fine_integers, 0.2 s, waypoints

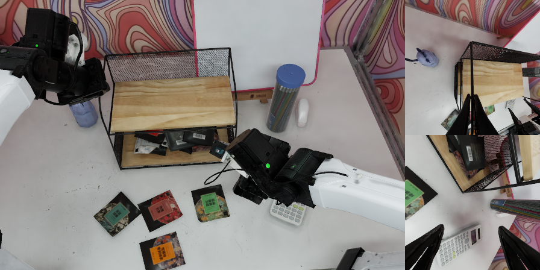R 262 -142 114, 65 0 -76, 67 -48 57, 93. L 399 183 241, 52 -32 -79, 0 -93 37, 4. Camera -120 -1 790, 57 -3 -82, -6 -100 -1
26208,-14191,11368,22858,13588,8404,9282,39912,18288,24087,26676,1438,7535,353

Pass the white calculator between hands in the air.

24796,-17269,10810,27454,9907,6157,9391,39458,18224,23809,26854,1371,7085,0
